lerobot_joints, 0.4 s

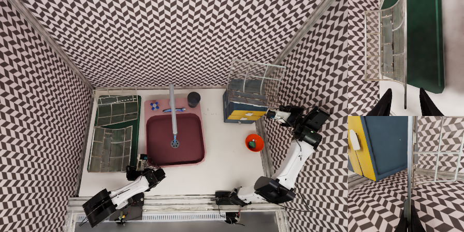R joints -36 100 109 -52 -31 -107, 424 -502 332, 80 4 -59, 59 -12 80, 1. L joints -58 79 36 -71 -50 -55, 170 276 91, 49 63 -60, -2 -68 -73, 38. Camera 89 27 1150, 35 0 -94, -1 -100 0
{"right_j1.pos": -36.1, "right_j2.pos": 99.7, "right_j3.pos": 108.9, "right_j4.pos": -51.9, "right_j5.pos": -31.0, "right_j6.pos": -106.8, "right_grip.pos": 1, "left_j1.pos": -58.2, "left_j2.pos": 79.0, "left_j3.pos": 36.0, "left_j4.pos": -71.0, "left_j5.pos": -49.8, "left_j6.pos": -55.0, "left_grip.pos": 40}

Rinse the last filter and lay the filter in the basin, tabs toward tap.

{"right_j1.pos": -36.9, "right_j2.pos": 95.7, "right_j3.pos": 107.5, "right_j4.pos": -52.2, "right_j5.pos": -33.3, "right_j6.pos": -106.2, "right_grip.pos": 0, "left_j1.pos": -59.0, "left_j2.pos": 78.7, "left_j3.pos": 37.4, "left_j4.pos": -74.0, "left_j5.pos": -49.5, "left_j6.pos": -56.0, "left_grip.pos": 40}
